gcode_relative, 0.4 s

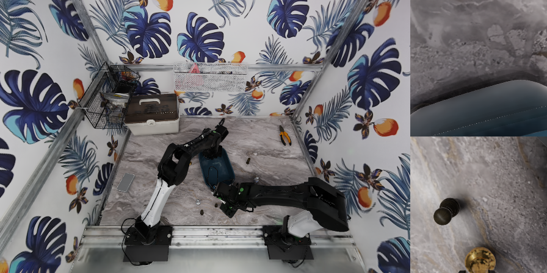R 119 -49 36, 13 15 -98, 76 -65 0, 16. L 404 15 37, 20 -1 -98, -8 -100 0, 11. Camera -127 58 887, 62 0 -78, 0 -100 0

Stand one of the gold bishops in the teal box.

T1 G91 G1 X-0.5 Y0.0 Z6.2 A0.1 B0.0 C0.3 S3.2
T2 G91 G1 X-0.6 Y0.1 Z4.8 A0.1 B-0.2 C-0.3 S25.4
